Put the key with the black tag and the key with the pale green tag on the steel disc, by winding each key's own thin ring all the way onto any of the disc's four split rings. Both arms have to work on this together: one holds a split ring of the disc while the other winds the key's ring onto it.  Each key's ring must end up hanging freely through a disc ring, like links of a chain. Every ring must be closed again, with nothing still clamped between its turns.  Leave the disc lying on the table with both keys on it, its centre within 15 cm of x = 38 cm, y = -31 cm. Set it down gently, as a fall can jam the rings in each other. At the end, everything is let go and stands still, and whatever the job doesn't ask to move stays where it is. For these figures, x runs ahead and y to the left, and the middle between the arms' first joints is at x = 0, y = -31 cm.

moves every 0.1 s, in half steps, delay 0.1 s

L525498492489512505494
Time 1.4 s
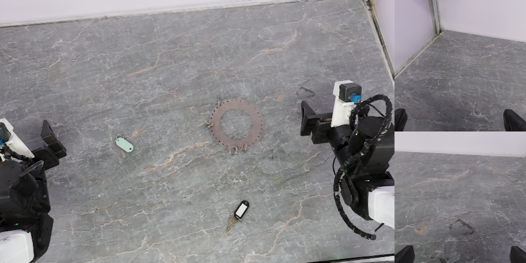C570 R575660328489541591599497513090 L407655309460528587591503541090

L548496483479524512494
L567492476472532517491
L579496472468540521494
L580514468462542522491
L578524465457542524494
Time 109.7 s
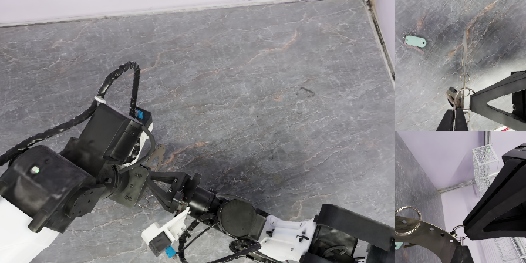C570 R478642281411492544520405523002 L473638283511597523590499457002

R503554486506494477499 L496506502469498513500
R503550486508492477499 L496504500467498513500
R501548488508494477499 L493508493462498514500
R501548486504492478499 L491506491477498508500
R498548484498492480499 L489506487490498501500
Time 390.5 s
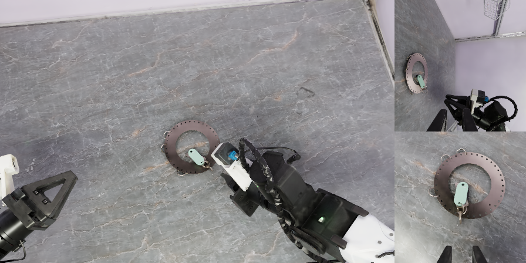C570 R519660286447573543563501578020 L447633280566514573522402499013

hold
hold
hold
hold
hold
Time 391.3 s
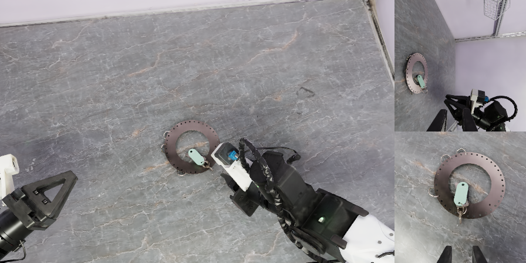C570 R519660286447573543563501578020 L447633280566514573522402499013

done
